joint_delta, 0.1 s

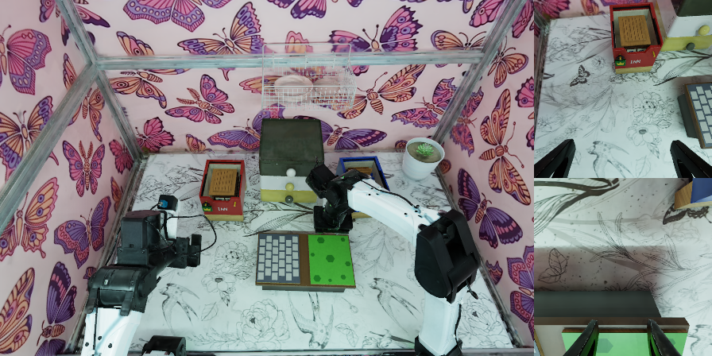R joints 33 112 90 -63 4 35, 336 -102 103, 11 0 -99, -5 -100 -1, 44. L joints -4 44 56 -56 2 3, 233 282 255, 71 -9 -70, -13 -99 -1, 86. Camera -123 71 906, 64 0 -77, -1 -100 -1

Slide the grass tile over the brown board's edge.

R505496493501502505501 L500500500500500500499
